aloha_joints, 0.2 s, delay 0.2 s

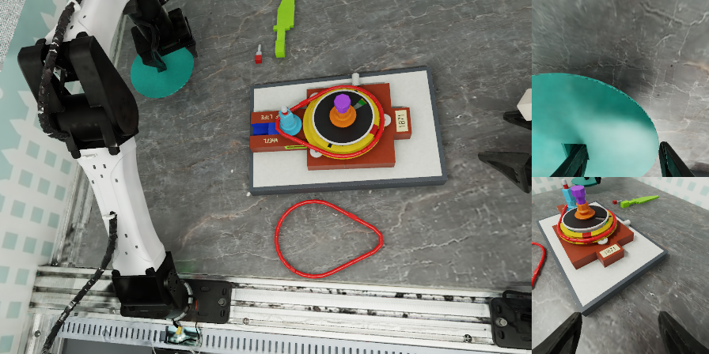R joints -11 68 25 -13 -56 -49, 259 -214 111, 47 75 -47, 84 -54 -2, 71. L joints 5 138 124 -75 1 -17, 471 352 57, 1 1 -100, 39 -92 -1, 60. Camera -1 3 712, 31 21 -93, 7 -98 -20
[0.088, 2.417, 2.165, -1.302, 0.010, -0.289, 0.65, -0.195, 1.193, 0.440, -0.229, -0.975, -0.863, 0.77]

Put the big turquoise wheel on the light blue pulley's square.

[0.017, 2.162, 1.833, -0.998, 0.159, -0.249, 0.58, -0.092, 1.339, 0.522, 0.096, -1.025, -0.275, 0.70]
